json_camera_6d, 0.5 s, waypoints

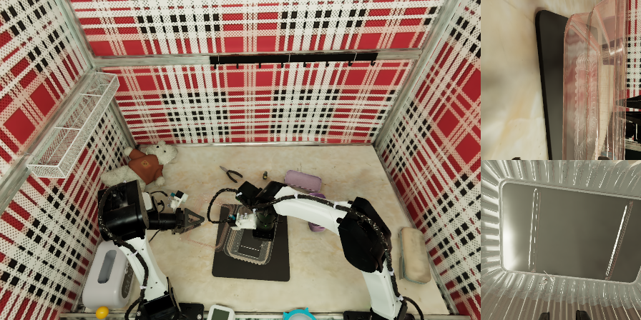R 73 256 876, -3 66 75, 15 -74 65, 18. L -152 226 940, 92 11 39, 38 -53 -76, 47. Camera 899, -3 -66 -75
{"right": {"position": [0.073, 0.256, 0.876], "rotation": [-0.988, -0.132, 0.079, 0.152, -0.742, 0.653], "gripper": 0.018}, "left": {"position": [-0.152, 0.226, 0.940], "rotation": [-0.118, -0.842, 0.526, 0.383, -0.528, -0.758], "gripper": 0.047}}

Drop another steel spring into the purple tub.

{"right": {"position": [0.070, 0.299, 0.908], "rotation": [-0.988, -0.132, 0.085, 0.156, -0.742, 0.652], "gripper": 0.018}, "left": {"position": [-0.152, 0.226, 0.940], "rotation": [-0.119, -0.841, 0.529, 0.382, -0.530, -0.757], "gripper": 0.048}}
